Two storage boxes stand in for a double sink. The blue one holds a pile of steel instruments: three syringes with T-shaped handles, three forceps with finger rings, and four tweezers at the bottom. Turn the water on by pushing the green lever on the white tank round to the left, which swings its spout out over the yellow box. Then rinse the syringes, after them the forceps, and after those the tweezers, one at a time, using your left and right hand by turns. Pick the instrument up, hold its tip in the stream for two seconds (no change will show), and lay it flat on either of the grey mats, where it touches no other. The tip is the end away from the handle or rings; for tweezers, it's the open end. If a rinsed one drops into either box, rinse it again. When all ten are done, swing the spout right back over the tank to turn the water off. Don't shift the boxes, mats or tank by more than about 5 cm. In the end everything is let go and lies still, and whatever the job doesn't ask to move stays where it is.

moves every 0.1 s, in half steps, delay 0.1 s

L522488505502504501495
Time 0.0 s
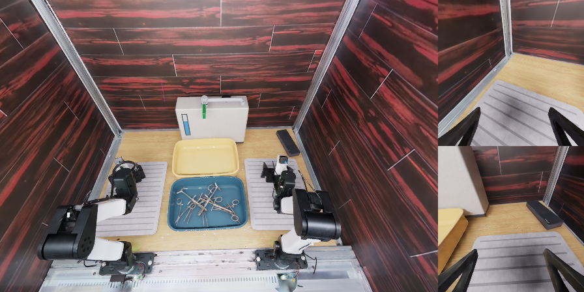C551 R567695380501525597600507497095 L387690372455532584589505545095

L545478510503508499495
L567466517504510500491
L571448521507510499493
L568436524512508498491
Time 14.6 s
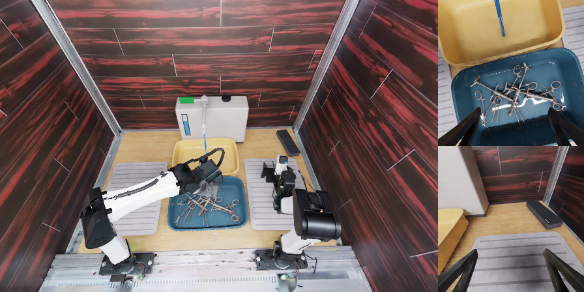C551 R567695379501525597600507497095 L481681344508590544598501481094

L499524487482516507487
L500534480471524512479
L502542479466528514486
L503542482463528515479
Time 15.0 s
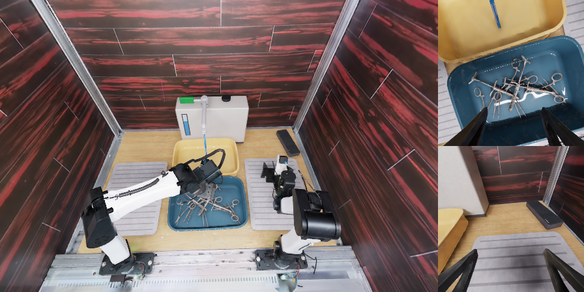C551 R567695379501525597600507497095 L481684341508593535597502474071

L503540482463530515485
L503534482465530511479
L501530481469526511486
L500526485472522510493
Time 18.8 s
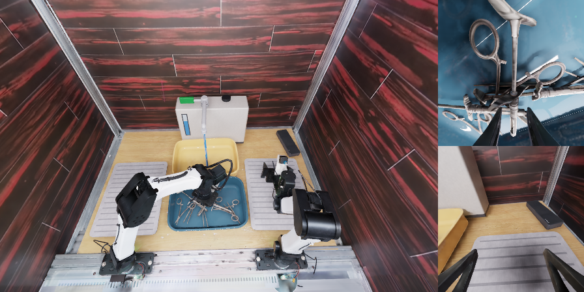C551 R567695379501525597600507497095 L483713339499600499585500448035

L499518497
L499514497
L497512497
L495512496
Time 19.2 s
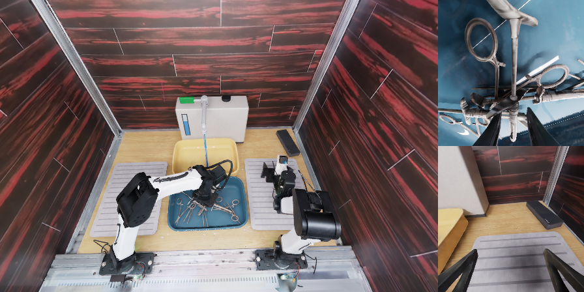C551 R567695379501525597600507497095 L483714339500600499585500448035

L495512496
L497510497
L498506499
L500502500500500500465
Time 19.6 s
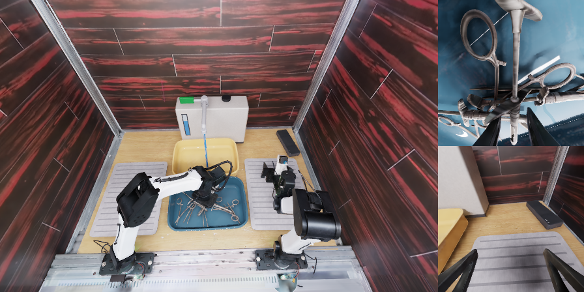C551 R567695379501525597600507497095 L483715338499600499585500448035

L498502499499500502465
L500500500499500502486
L500500500499500502489
L498500499499500502489
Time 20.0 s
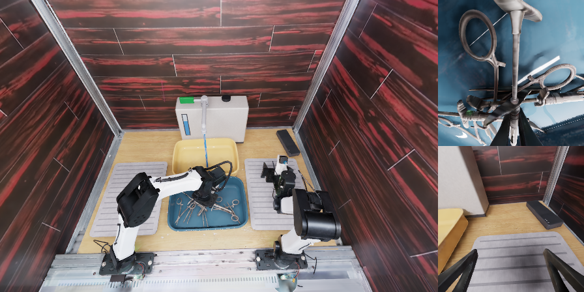C551 R567695379501525597600507497095 L483715338499600499585500448012

L500500500499500502489
hold
hold
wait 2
L501486498
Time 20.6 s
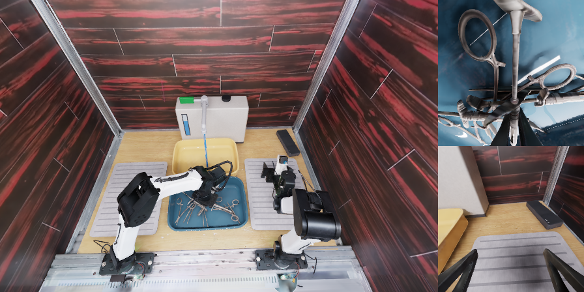C551 R567695379501525597600507497095 L483715338499600499585500448012

L501474498
L501452498
L500432500
L502406501
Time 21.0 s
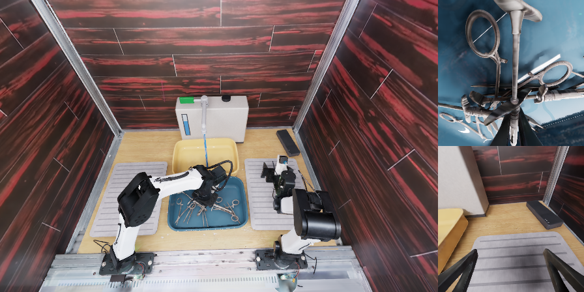C551 R567695379501525597600507497095 L482714338498600498585501448012

L501386498
L499382497
L496386494
L491412490
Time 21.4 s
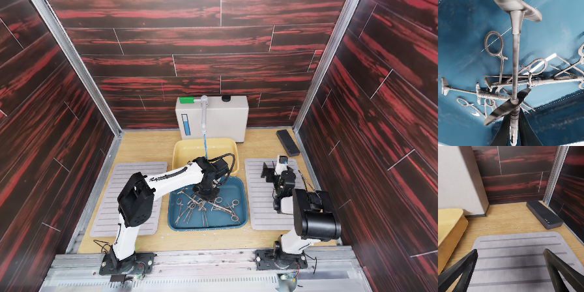C551 R567695379501525597600507497095 L484702340497600497585501448012

L489436489
L491452490504500495490
L496458494505500493490
L499458497507500490490
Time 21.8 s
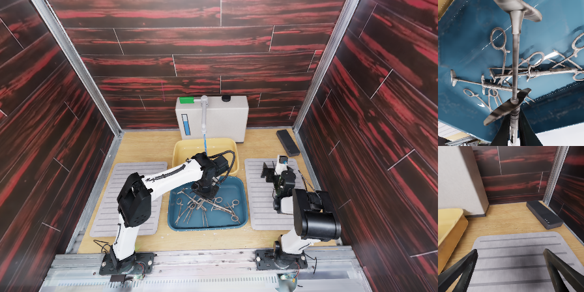C551 R567695379501525597600507497095 L483698339495600496585502448012

L501458498507500490490
L503462499507500490490
L501476498504500495490
L500494500
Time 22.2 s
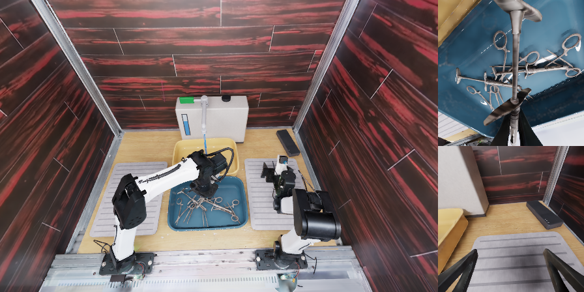C551 R567695379501525597600507497095 L483693339499600499585500448012

L500504500
L501506503
L502506501
L502506501
L502506501
L501506503
L501506503
L502504501
L502504501
L502504501
L502504501
L502504501
L502504501
L502504501
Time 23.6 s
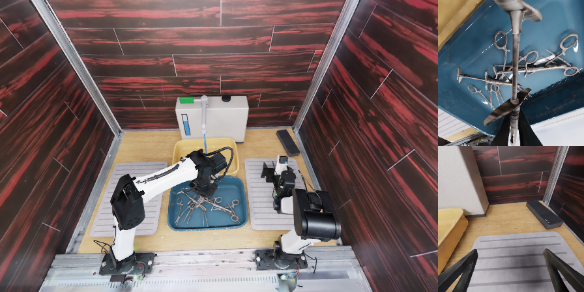C551 R567695379501525597600507497095 L483692339499600499585500448012

hold
hold
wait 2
R493500486490490493493 L493496523500486494490
R484498471479480489493 L484494543500472489490
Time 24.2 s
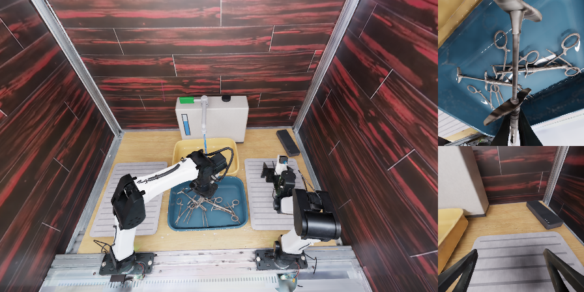C551 R567695379501525597600507497093 L483693339499600498586500448012

R473496461470470483488 L479492561502460486490
R471500455465466481491 L475490570502452486490
R467518454457462480487 L478486569501450483490
R466530451451460482491 L483486567501452483490
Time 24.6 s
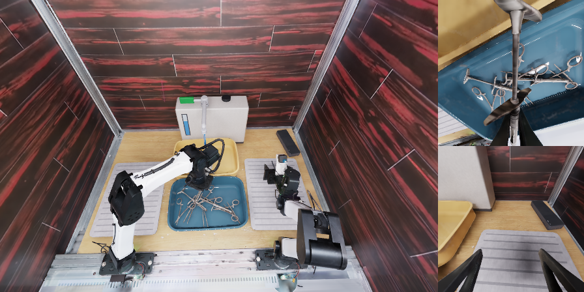C551 R564690375493533594600499508079 L478692347504600499594496465012

R466532447449460481488 L484490565499450482490
R464528441449460481492 L482494564499450482490
R464522437452460480487 L482496564499450482490
R464518435454460481491 L484494565499450482490
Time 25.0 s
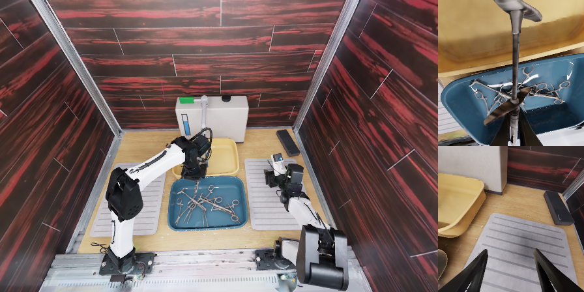C551 R561691370483550585597493523066 L475691356511599501598489486012

R465516433454458481487 L488494569499450482490
R465514433453458482492 L490494570500450480490
R466512431453458482488 L490496570500450480490
R464512431453458482491 L491496568499450482490
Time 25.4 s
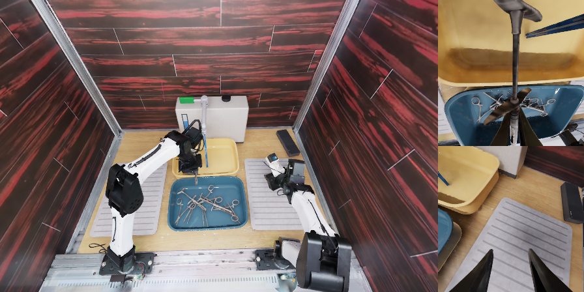C551 R559691363477567570591489540050 L471690367518598504598482511012

R461516427452458484487 L494496571501448483490
R462514425453458482491 L498496573501448481490
R468512426454460481488 L498498573501448481490
R473508426454462481492 L497500575500448480490
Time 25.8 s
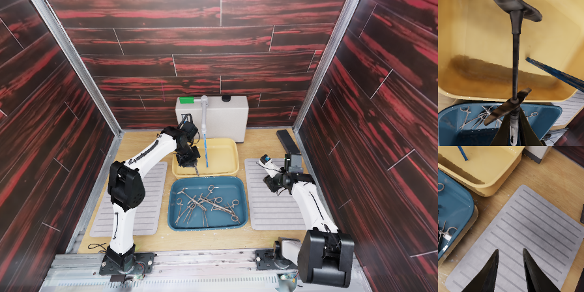C551 R554690356471582549579492560033 L469690378524597510589474538012

R475508425454462481488 L500500578500448480490
R478506423453464478491 L500502576500448480490
R485506437463472484495 L503500554500462485490
R494504452474482489500 L504500547501464487490
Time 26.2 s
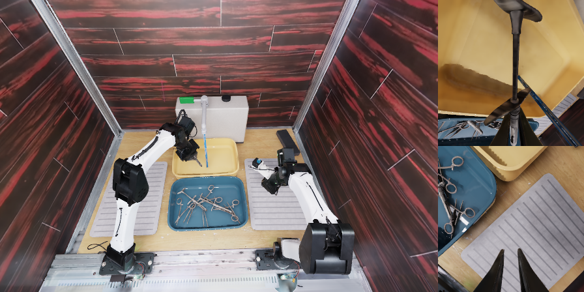C551 R550690350472591531568496573020 L468691388528595515577469556012

R502504464483492495500 L505500545501468487490
R500500474488494497500 L505498550503468488490
R500498480492496499500 L500500541502474490490
R498496484492496499500 L499502534501478492490
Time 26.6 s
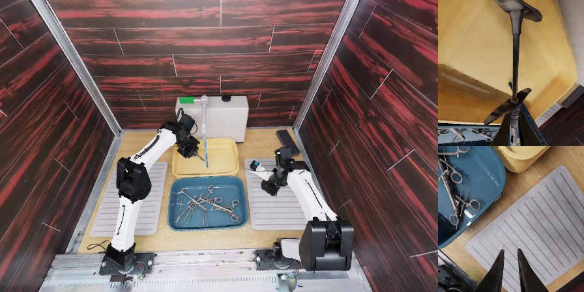C551 R549691346474594522564499577020 L469692395530593520564465568012

R498496488494496500500 L498500530501480492490
R497498492 L500500530503482493490
R498502495 L498500532502482494490
R498502495 L498500532502482494490
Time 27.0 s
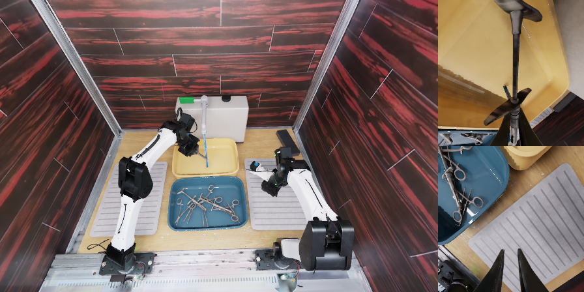C551 R549690345475595520563500578020 L469692397530593522558464573012

L498500532502484494490
L496502524500486494490
L495500517502490496490
L495500513501492498490
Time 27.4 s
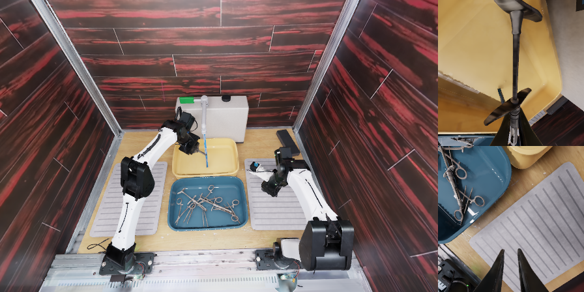C551 R549690344475595519563501578020 L470693401531592525551462577012

L495500511501494498490
L496500509
L495502507
L495502507
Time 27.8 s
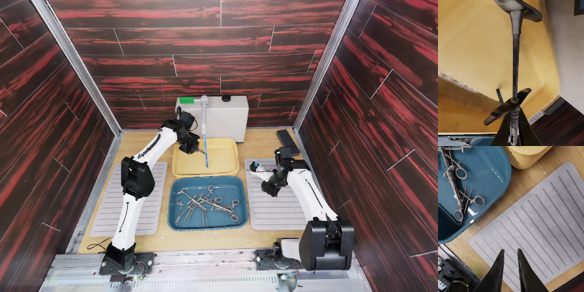C551 R549690344475595519563501578020 L470692401531592525550462578012

L495502507
L498502506
hold
L501496503
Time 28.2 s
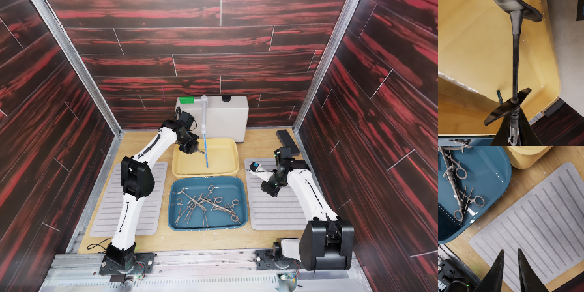C551 R549690344475595519563501578020 L469693402531592525549462579012

L502496501
L502496501
hold
hold
hold
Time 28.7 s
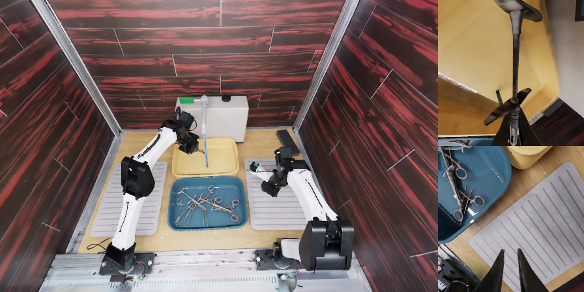C551 R549690344474595519563501578020 L469693402531592525548462579012

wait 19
L476498496499496502490
L451500492494490504490
R476500501 L427498489491484505490
R451502499 L412486493493480506490
R431502499 L405482488493478506490
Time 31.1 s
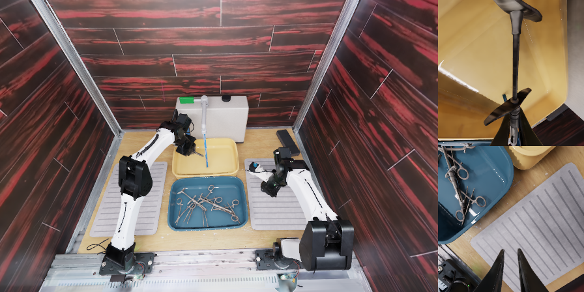C551 R547690344474595518561502579020 L463696400528593522546467582012

R429502503501506498500 L407482485492480508490
R432502506502512496500 L410486482490480509490
R435504510502514494500 L408492481489480511490
R434506513502514494500 L407496478487480510490
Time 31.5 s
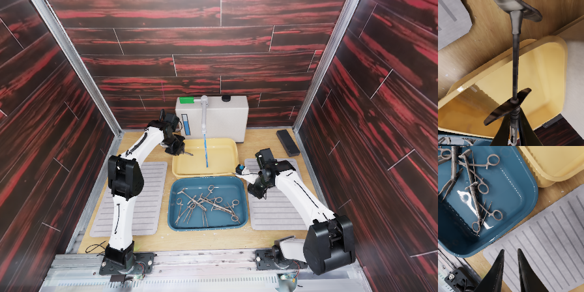C551 R533690342471595516557503582020 L449695399524595521538471588012

R434506518502514494500 L404498475486480512490
R432502521504514495500 L404494475486480512490
R430494527508516497500 L405494473486480512490
R427490530512514498500 L408494472485480511490
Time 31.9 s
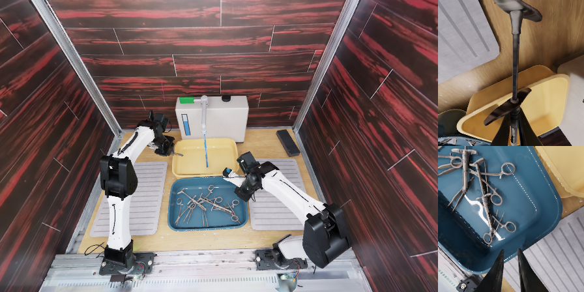C551 R520694339474596513557505582020 L436696398518597519529477593012

R425490529511514500500 L407494469485480511490
R424494531509514499500 L407496469485480511490
R422494530509514499500 L407496467485480511490
R420496529509512499500 L407498467483480510490
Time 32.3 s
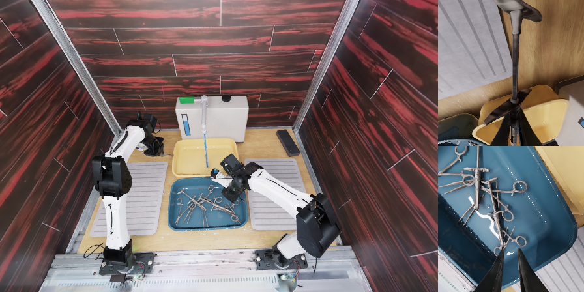C551 R508695339474596513558505581020 L422696396513598515520483596012

R421496528511512500500 L408500466482480512490
R419496527511512500500 L412510467482480512490
R419496527511512500500 L416522469482480512490
R417496528511510500500 L423542472480480511490
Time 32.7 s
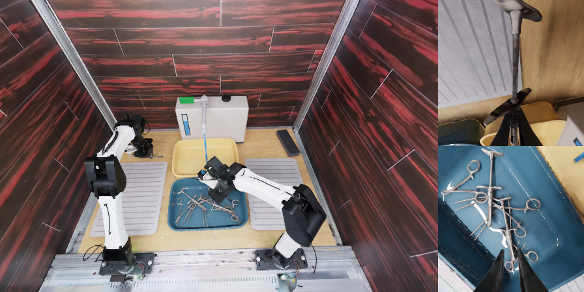C551 R495696339475596513559505581020 L408697394508599511510489599012

R417498528511510500500 L430562470478480510490
R421500528511510500500 L443574471476482510490
R428500526511510500500 L454580476476484510490
R444498524509510499500 L467572482480488507490
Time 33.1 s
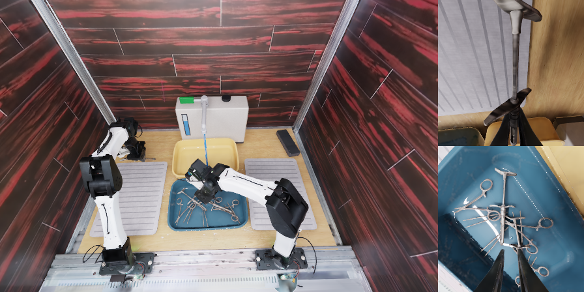C551 R481698339475596513559504581020 L399701391504600506501493600012

R454496526509510499500 L477560484484492506490
R461494525509508499500 L480548485487494505490
R467496523509508499500 L484542487490496504490
R473498519507506499500 L484540487490496504490
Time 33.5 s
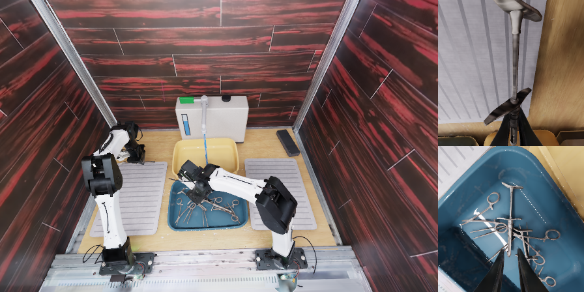C551 R474698340474596514560504580020 L397706391502600504498496600012

R477498519508506497500 L485540485488496503490
R485496520508506497500 L485534485488496503490
R491496520508506497500 L487538486488496503490
R499496519508506497500 L487544484488496503490
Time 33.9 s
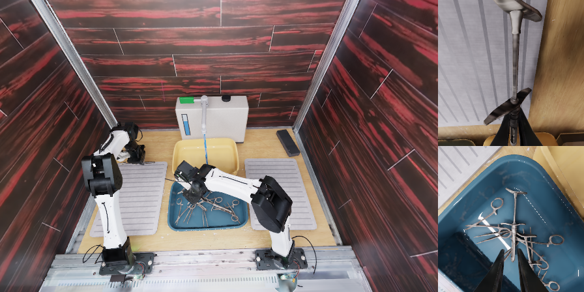C551 R471699340474595515560504580020 L397707391502600505498496600012

R499496519508506497500 L488550482486498503490
R498496521508504497500 L488548482486498503490
R499496519508504497500 L487542484488498503490
R497496516505504498500 L487536484488498503490
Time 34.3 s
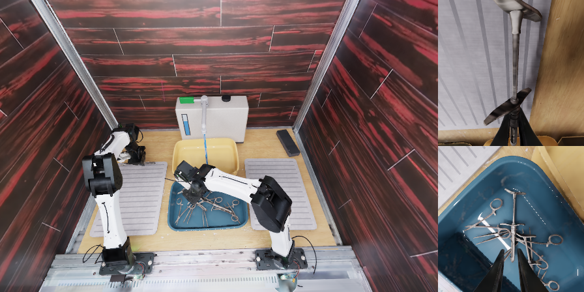C551 R470698340474595516561503579020 L396710391502600504498496600012

R500498511 L487532484488498503490
R501500507 L487530484488498503490
L487530484488498503490
L489526485488498502490
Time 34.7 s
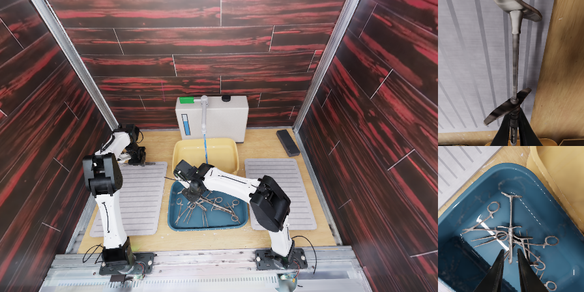C551 R470698342475595518562501578020 L396711391502600504498496600012

L493516486491498501490
L498504490
L500498494
L502496496
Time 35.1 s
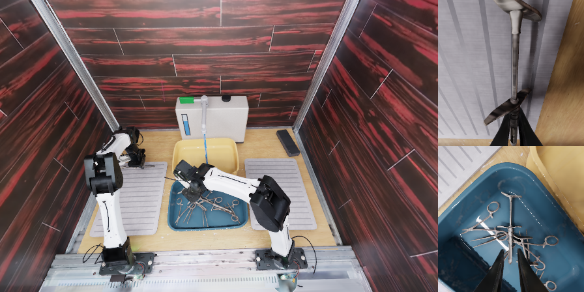C551 R470698342476595518562501578020 L395714389501600499497501600012

L503496499
L502496501
hold
L501496503
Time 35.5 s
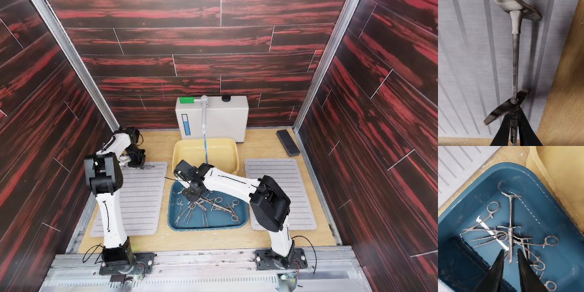C551 R470698342476595518562501578020 L395714389501600498497502600012

L501496503
L501496503
L501498503
L501498503
L501498503
L501498503
L501498503
L501498503
L501498503
hold
L501498503
R518514484491500490505 L501498503502500501516
R535526469484500480505 L501498503502500501516
R552538455476502470510 L501498503502500501513
R561542448472502464507
R559540449471504466508 L502486501
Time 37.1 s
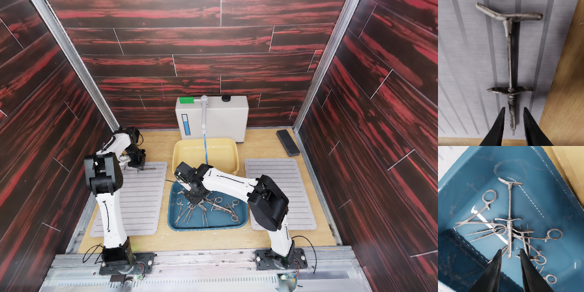C551 R475702339485598512563500578028 L395714389501600499496501600026

R553536451472502469505 L500472500
R535532463481502479500 L500450500
R522530474488502488500 L498430499504500502500
R511524485493502495500 L500412494
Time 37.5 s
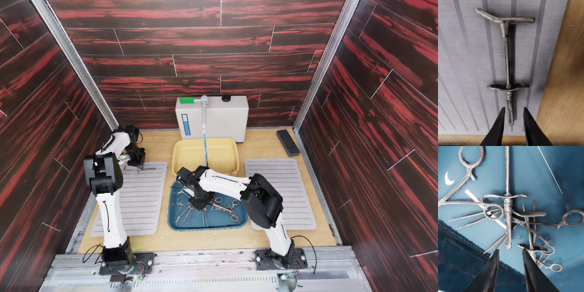C551 R481708334499600501564500577034 L395711390501600500496500600026

R508524486 L501402487504500502500
R507522488 L501412487
R505522489 L500418485504500502500
R505524489 L501424483
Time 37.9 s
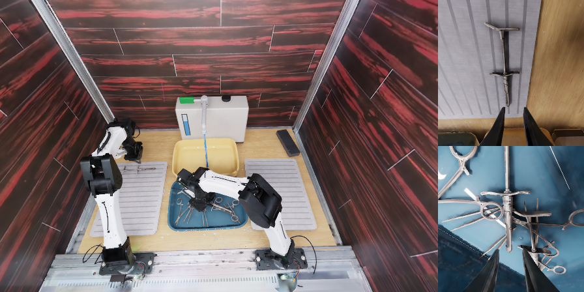C551 R482710333500600500564500577034 L394700391500600504496496600026

R504526491 L501444483
R505528489 L502462486
R505528489 L501482483
R505528489 L500486485
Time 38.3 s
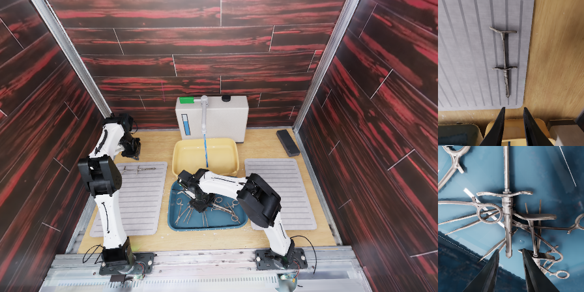C551 R482713333500600500564500577034 L395694391500600504496496600026

R504522491 L500486489
R504516491 L499486491
R504510491 L500486494
R505508489 L499486497
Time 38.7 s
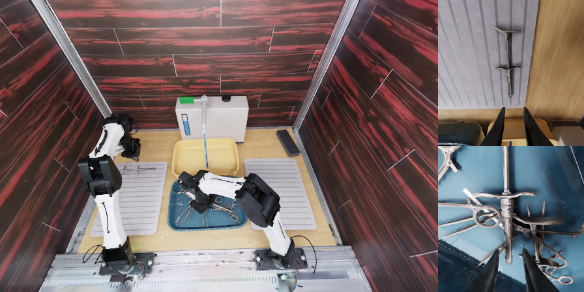C551 R482715333500600500564500577034 L395694390500600502496498600026

R507510490 L498486499
R505508489 L499490502
R503504493 L499496502
R500502496
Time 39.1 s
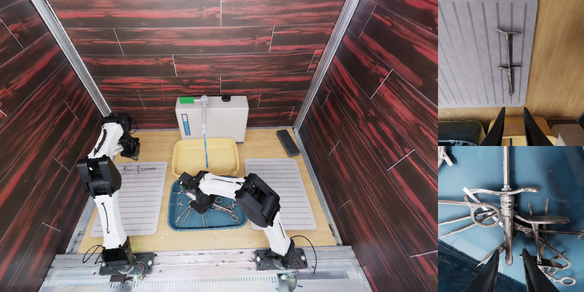C551 R483716332500600499565501576034 L395692389500600503496497600026

R499500497500498500466
R498500499500498500466
R500500500500498500486
R502500501500500500491
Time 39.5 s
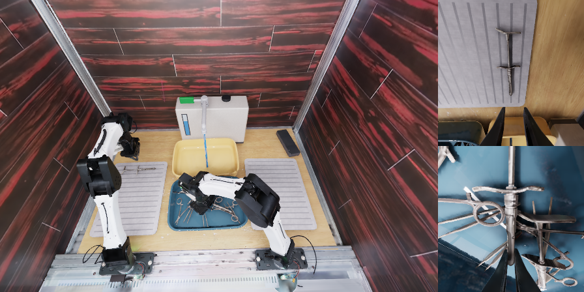C551 R482716332500600498564501577010 L394692389500600503496497600026

R502500501500500500491
R502500501500500500491
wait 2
R501486503
R501474503
R502452501
R501430503
R498412504
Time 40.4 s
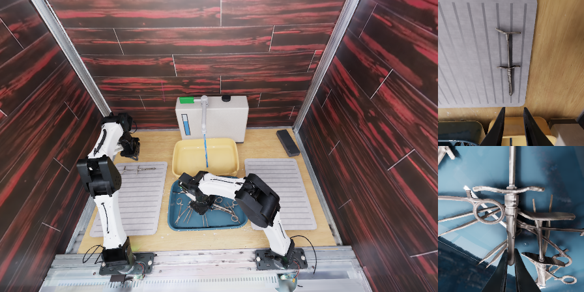C551 R483716331501600497564501577010 L394692389500600503496497600026

R496404505
R498406504
R502412501
R502428501
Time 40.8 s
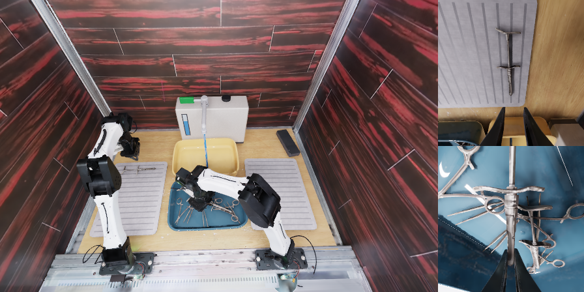C551 R482707332502600497564501577010 L394692389500600503496497600026

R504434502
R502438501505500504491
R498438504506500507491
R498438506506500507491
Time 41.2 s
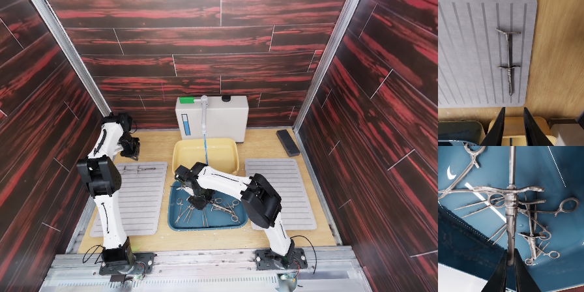C551 R483703331504600496564501577010 L394692389500600503496497600026

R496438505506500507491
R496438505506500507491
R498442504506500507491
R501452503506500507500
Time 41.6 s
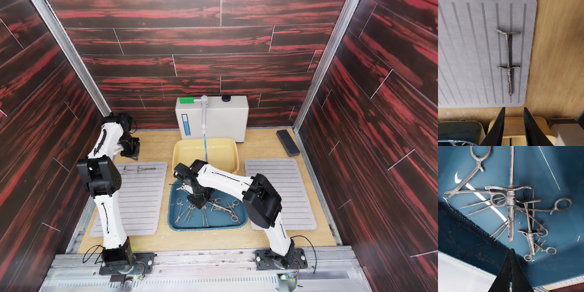C551 R482699332503600496564501577000 L394692389500600503496497600026

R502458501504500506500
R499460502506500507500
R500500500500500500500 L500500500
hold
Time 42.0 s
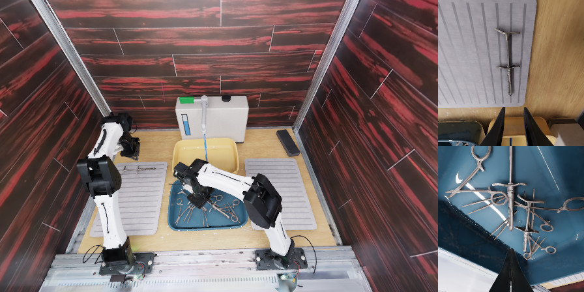C551 R482698331503600496564501577000 L394692389500600504496496600026

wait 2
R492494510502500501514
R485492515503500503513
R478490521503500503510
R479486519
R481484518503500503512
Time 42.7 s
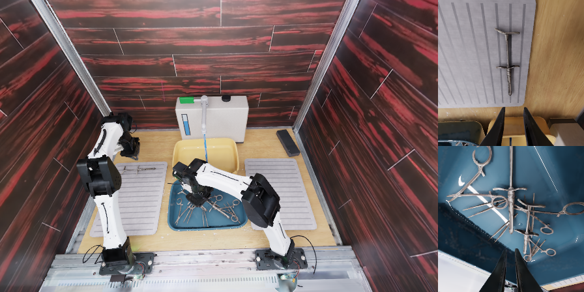C551 R480699333503600496564501577013 L394692390500600504496496600026

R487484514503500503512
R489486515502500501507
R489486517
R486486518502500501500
